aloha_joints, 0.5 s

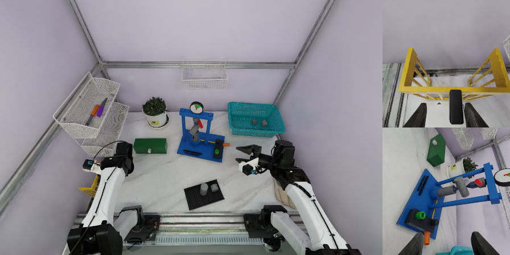R joints 0 48 39 -24 -53 -94, 243 -168 232, 51 79 -35, 52 5 86, 56. L joints 8 60 47 -65 -52 -74, 161 456 175, 4 79 -61, 100 -4 0, 42. Camera -117 57 869, 63 -1 -77, -1 -100 0
[0.133, 1.042, 0.827, -1.134, -0.901, -1.298, 0.46, -0.003, 0.838, 0.674, -0.419, -0.921, -1.633, 0.61]

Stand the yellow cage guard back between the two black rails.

[0.169, 1.075, 0.790, -1.017, -0.878, -1.237, 0.47, -0.003, 0.838, 0.674, -0.419, -0.921, -1.633, 0.61]
